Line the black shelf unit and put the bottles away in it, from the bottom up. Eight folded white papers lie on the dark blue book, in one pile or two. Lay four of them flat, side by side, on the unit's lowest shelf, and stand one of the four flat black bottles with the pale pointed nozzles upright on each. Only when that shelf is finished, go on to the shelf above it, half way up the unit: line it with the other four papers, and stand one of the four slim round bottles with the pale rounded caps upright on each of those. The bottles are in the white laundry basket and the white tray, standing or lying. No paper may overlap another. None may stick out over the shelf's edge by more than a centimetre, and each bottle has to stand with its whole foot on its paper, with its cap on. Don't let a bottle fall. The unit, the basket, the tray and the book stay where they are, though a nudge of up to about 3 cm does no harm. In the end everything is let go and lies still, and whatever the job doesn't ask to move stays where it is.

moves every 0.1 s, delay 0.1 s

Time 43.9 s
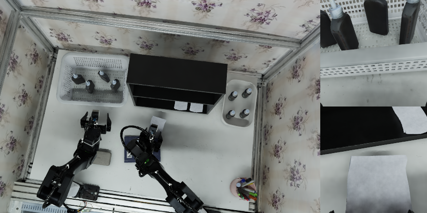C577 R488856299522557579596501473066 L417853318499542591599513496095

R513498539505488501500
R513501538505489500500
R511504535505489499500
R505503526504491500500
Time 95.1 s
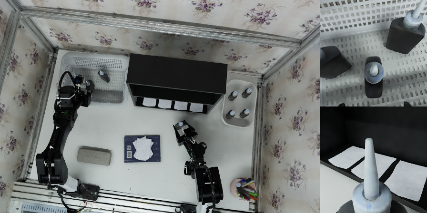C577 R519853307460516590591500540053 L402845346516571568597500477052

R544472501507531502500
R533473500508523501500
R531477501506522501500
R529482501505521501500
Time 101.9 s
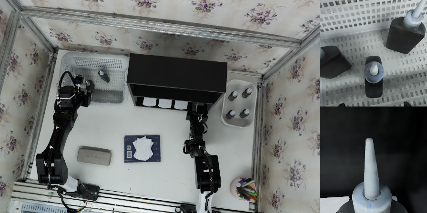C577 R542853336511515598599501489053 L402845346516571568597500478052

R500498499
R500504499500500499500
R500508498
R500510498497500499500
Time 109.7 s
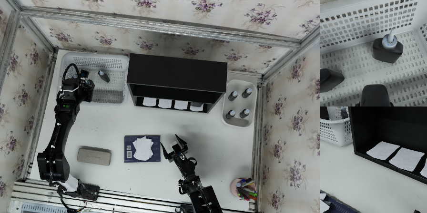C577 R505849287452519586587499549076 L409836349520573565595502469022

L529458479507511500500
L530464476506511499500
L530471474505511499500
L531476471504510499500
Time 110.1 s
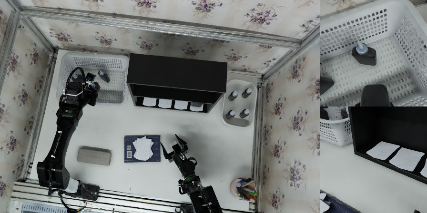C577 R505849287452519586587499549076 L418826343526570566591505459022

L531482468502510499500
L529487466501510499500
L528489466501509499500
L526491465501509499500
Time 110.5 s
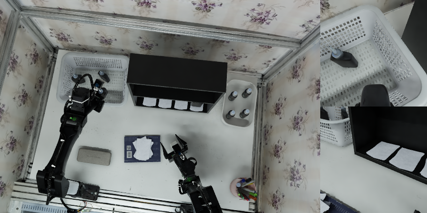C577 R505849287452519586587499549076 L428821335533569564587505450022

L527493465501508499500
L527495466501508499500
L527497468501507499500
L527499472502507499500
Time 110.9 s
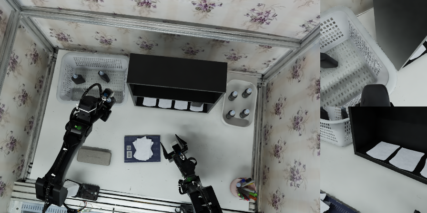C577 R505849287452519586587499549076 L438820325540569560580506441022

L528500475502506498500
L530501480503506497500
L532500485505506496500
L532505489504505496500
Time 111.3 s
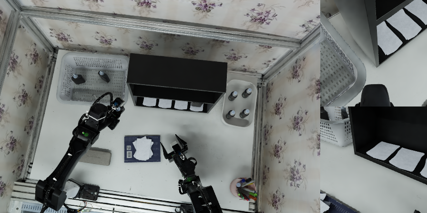C577 R505849287452519586587499549076 L449823316545571555574505433022

L532510492503505497500
L533513495502504497500
L534517497501504498500
L535521499501504498500
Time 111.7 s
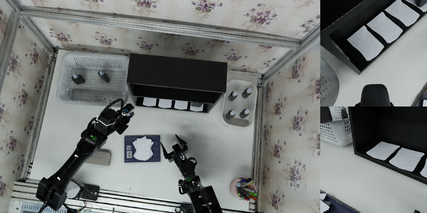C577 R505849287452519586587499549076 L460826311550569551568505427022

L535522499501505498500
L536520502501505498500
L537518503501504498500
L538516505501505497500
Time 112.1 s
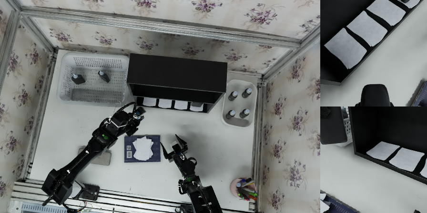C577 R505849287452519586587499549076 L471835309553571546562504421022

L540511506502505496500
L540509508503505495500
L537509506502505495500
L529506505501504496500
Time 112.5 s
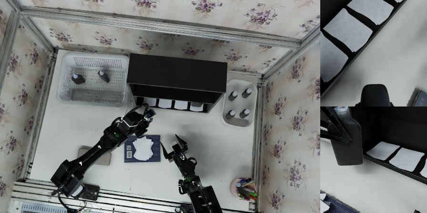C577 R505849287452519586587499549076 L481843309555573540556504417022

L524506505501503496500
L521504505501503496500
L520504505501503496500
L518504505500503496500
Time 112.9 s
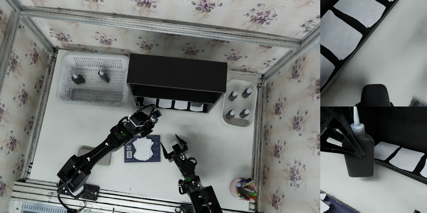C577 R505849287452519586587499549076 L487848309555574538553503415022

L517502504500503496500
L515500503500503496500
L514500503500503496500
L513501503500503496500
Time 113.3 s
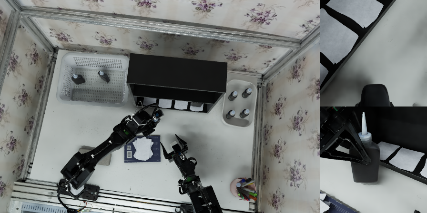C577 R505849287452519586587499549076 L489851309556575535552502415022

L513502504500503496500
L513502503500503496500
L511499503501503496500
L510496503502503496500
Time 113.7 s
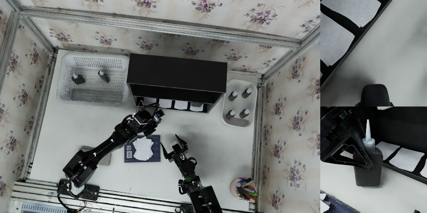C577 R505849287452519586587499549076 L490854310556576533551500414022

L509494503502502496500
L509495503502502496500
L508495503502502497500
L508495503501502497500
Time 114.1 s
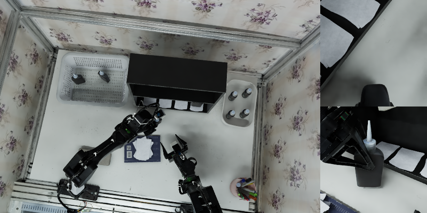C577 R505849287452519586587499549076 L491854310557575533550500414022

L507496502501501497500
L505497502
L502499500
hold
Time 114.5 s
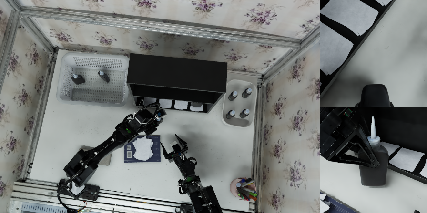C577 R505849287452519586587499549076 L493852311560573534549500413022

hold
L499502499
L499502499
L499502500
L499502500
L499502500
hold
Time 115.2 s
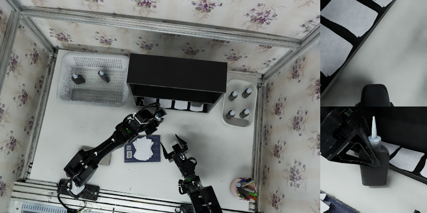C577 R505849287452519586587499549076 L493852311560573534549500413022

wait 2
L498508498
L496515497499500501500
L495519496
L495520496498500502500
L498511498
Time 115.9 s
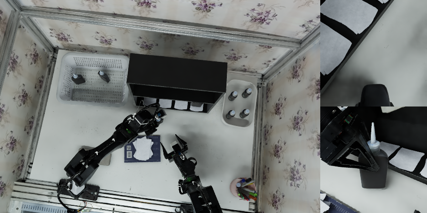C577 R505849287452519586587499549076 L492855310560573533549500413022

L501501501501500500500
hold
hold
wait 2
L500500501500500500531
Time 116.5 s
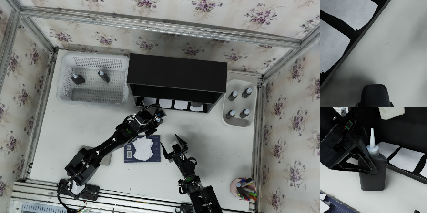C577 R505849287452519586587499549076 L492856310559573533549499413022

L500500500500500500531
L499501500500500501517
L498503499
L498504498
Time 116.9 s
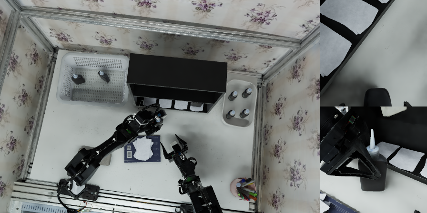C577 R505849287452519586587499549076 L493856311560572534549500413052

L498503498
L489497494
L481490490498500503500
L472482486497499503500
L467473482498499502500
L463468488500498499500
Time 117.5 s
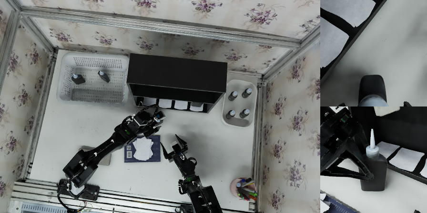C577 R505849287452519586587499549076 L490854308559574533549499413052

L462469493502496498500
R497498509502500501500 L460476499503495497500
R493497517505500502500 L460480503503495496500
R489500525506501503500 L460482509504495496500
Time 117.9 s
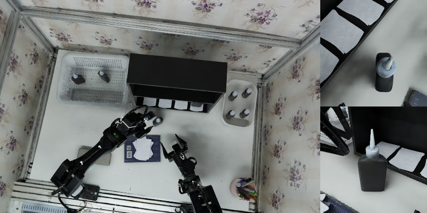C577 R504849287452519586587499549076 L481845307559571537553500415052

R487502527507501503500 L462481514505495495500
R485503528507501503500 L463481515506495495500
R484503529507500504500 L463482514506496495500
R484505528505500503500 L464485515505496495505
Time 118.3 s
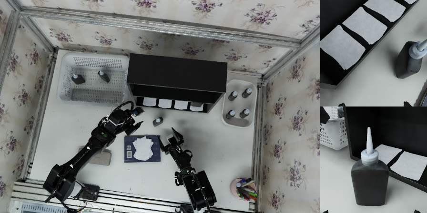C577 R500854297452516586587498549076 L467840312558568545560501420052

R483508525502500503500 L465487516505496495505
R483506524 L467488519504496496506
R483504524 L468489521503496496500
R487504521 L469491524503496497505
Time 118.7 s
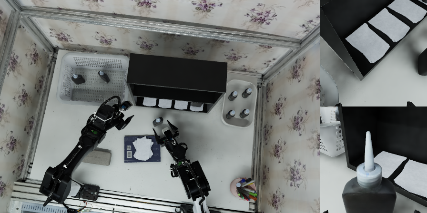C577 R494855307451511586587498550076 L455838319556565551566501425059

R489508517 L471492528502496497500
R494511508496500500500 L473494529501496497505
R497512502496500500500 L472498529500496497500
R498511499496500500500 L471502526498496498505
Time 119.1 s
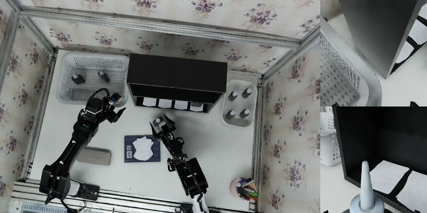C577 R491854312451509587587498550077 L445836328554563556572501431065

R498510498496500500500 L471502526498496498500
R498508498496500500500 L472503526497496498505
R498508498497500500500 L472504524497496498500
R499506499 L472506524497496498505
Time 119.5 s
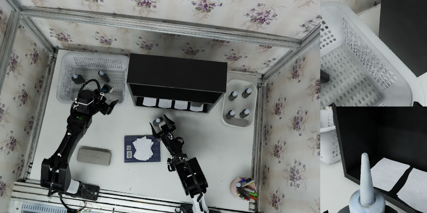C577 R491856312451511586587498550077 L435837338550563559577499436071

R500505499 L472507524497496498500
R500503500 L472506527498496498505
L472506528500496498500
L475508529502497498500
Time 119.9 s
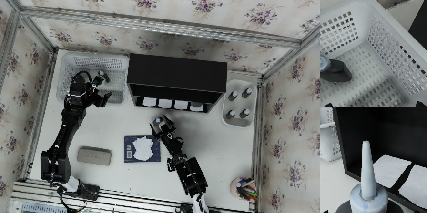C577 R491857312451512586587499550077 L426839347547563562581496442077

L478509527504498498500
L485505522505500498500
L489506517505501499500
L491505514505501499500
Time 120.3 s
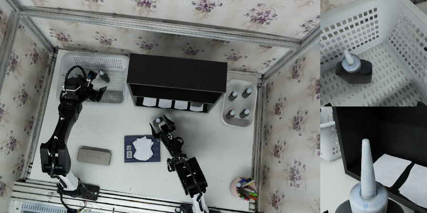C577 R491857312451512586587499550077 L419843354545563564584496445078

L492507512505501499500
L492508510504501499500
L492507508504501499500
L494504505503501500500
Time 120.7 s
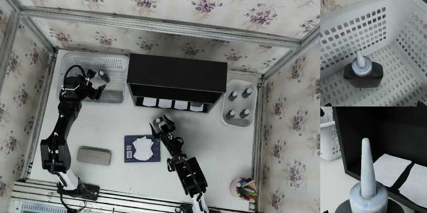C577 R491857312451512586587499550077 L417846357545561566584497445078

L495505504503502500500
L495507502
L494510502
L493512502502501499500
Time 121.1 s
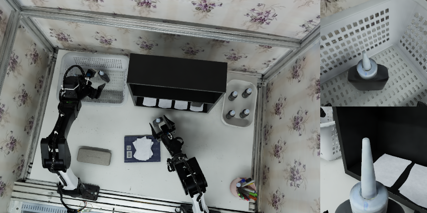C577 R491857312451512586587499550077 L416846359545559567583499445078

L494510501
L496509499
L497508497
L497509496
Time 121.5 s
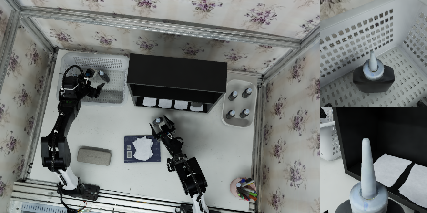C577 R491857312451512586587499550077 L415847360545558568583500445078

L497510495
L497510495
L497508496
L499504498
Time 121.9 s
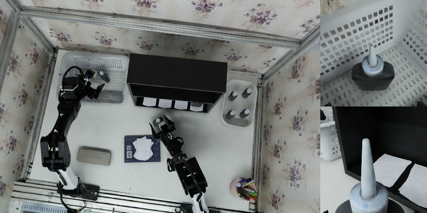C577 R491857312451512586587499550077 L415849359546558568583500444078

hold
hold
hold
hold
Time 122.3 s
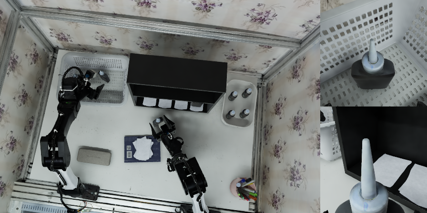C577 R491857312451512586587499550077 L414849359546558567583499444078

R500499500500500500495
R500499500500500500495
R500499500500500500491
R500499500500500500491
R500499500500500500491
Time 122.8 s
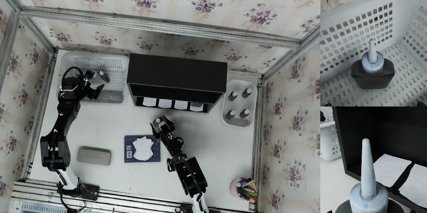C577 R491857312451512586587499550070 L414849359546558567583499444078

R500499500500500500491
R500499500500500500491
R500499500500500500491
R501499500500500500491
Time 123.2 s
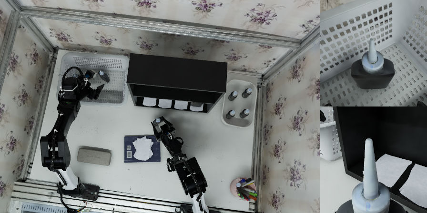C577 R490857312451512586587499550054 L414849359546558567583499444078

R502499500500500500491
R502499500500500500495
R502499500500500500495
R502488500501501501495
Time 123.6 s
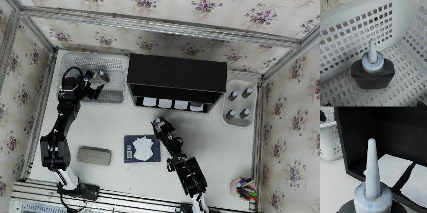C577 R490857312451512586587499550053 L414849359546558567583499444078

R503476500501501501506
R512474499501509501500
R522473497501516501500
R533474497503522501500
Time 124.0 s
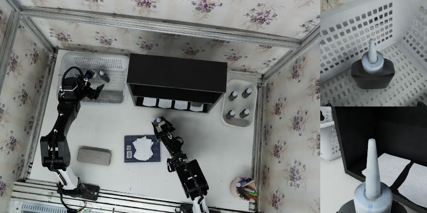C577 R492855312454515587588499547053 L414849359546558567583499444078

R539476497503525502500
R545477498504527502500
R547476499505527503500
R537476500506521503500
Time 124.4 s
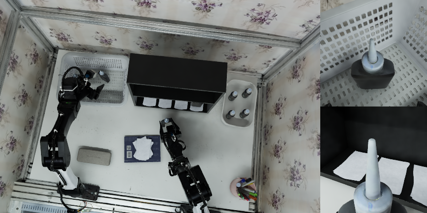C577 R503853311475518595597497526053 L414849359546558567583499444078

R535478501506520503500
R532479501506519503500
R531480501506518504500
R528481504506517504500
